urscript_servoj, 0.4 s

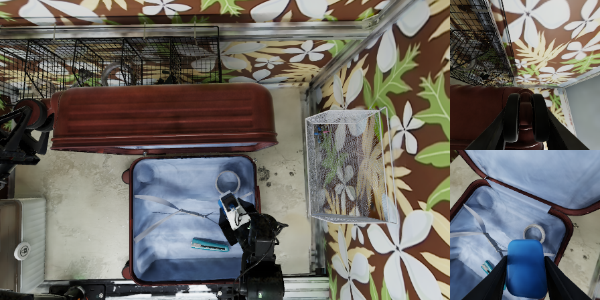R joints -3 76 74 -54 -22 -23, 337 -255 227, 52 35 -78, 48 -88 -8, 53. L joints -12 117 137 -18 29 -92, 550 109 483, 76 -65 -2, 2 0 100, 46. Camera 449 -241 933, 7 0 -100, -2 -100 0
servoj([-0.0532, 1.3336, 1.2997, -0.9459, -0.3766, -0.4096]) # right
rq_move(107) # right
servoj([-0.2054, 2.0464, 2.3824, -0.3195, 0.5077, -1.6015]) # left
rq_move(126) # left

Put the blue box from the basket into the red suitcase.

servoj([0.0782, 1.3100, 1.1875, -0.6738, -0.3638, -0.4394]) # right
rq_move(123) # right
servoj([-0.1890, 2.0400, 2.3900, -0.3404, 0.4808, -1.5949]) # left
rq_move(251) # left
